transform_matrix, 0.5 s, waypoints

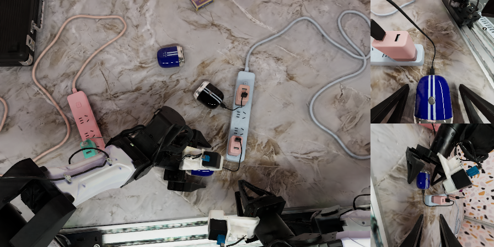R 92 -113 108, 74 32 -59, 66 -17 73, 29. L 161 -42 22, -18 -72 -67, -97 24 0, 93. Camera 73 13 813, 24 -3 -97, -9 -100 1
right matrix: -0.133 0.663 0.737 0.092 0.932 -0.170 0.321 -0.113 0.338 0.729 -0.595 0.108; gripper: 0.029
left matrix: -0.161 -0.970 -0.180 0.161 -0.649 0.241 -0.721 -0.042 0.743 0.001 -0.669 0.022; gripper: 0.093

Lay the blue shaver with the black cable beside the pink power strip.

right matrix: -0.132 0.674 0.727 0.092 0.931 -0.167 0.324 -0.113 0.340 0.720 -0.606 0.108; gripper: 0.028
left matrix: -0.143 -0.976 -0.164 0.166 -0.662 0.217 -0.718 -0.043 0.736 0.006 -0.677 0.014; gripper: 0.089
